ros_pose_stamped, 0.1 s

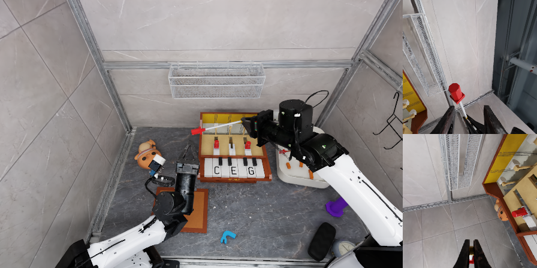R 378 -4 427, 72 62 -33, -28 -18 -94, 7. L 279 169 405, 88 -4 47, -47 -12 88, 35. Camera -102 92 877, 67 7 -73, 8 -100 -2
right_pose: {position: {x: 0.3783, y: -0.0039, z: 0.4267}, orientation: {x: -0.733, y: 0.358, z: -0.228, w: 0.531}}
right_gripper: {position: 0.0066}
left_pose: {position: {x: 0.2787, y: 0.1690, z: 0.4048}, orientation: {x: 0.397, y: 0.330, z: 0.634, w: 0.576}}
left_gripper: {position: 0.0351}

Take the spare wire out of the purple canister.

right_pose: {position: {x: 0.3757, y: 0.0072, z: 0.4351}, orientation: {x: -0.727, y: 0.342, z: -0.221, w: 0.553}}
right_gripper: {position: 0.0000}
left_gripper: {position: 0.0358}
